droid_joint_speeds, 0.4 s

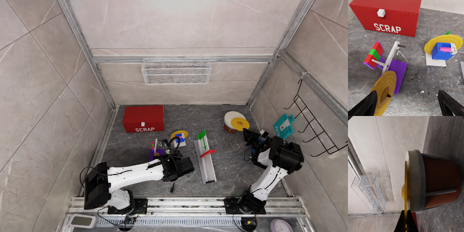R joints -30 115 32 78 -48 85, 418 -405 109, 95 30 -7, -6 -3 -100, 3. L joints -69 83 61 -59 -52 -80, 216 106 173, 76 20 -62, 26 -97 0, 87. Camera -116 60 901, 64 0 -77, 0 -100 0

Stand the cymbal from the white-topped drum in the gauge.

[0.00, -0.28, 0.03, -0.43, -0.01, -0.01, 0.99, 0.00, 0.00, 0.00, 0.00, 0.00, 0.00, 0.08]
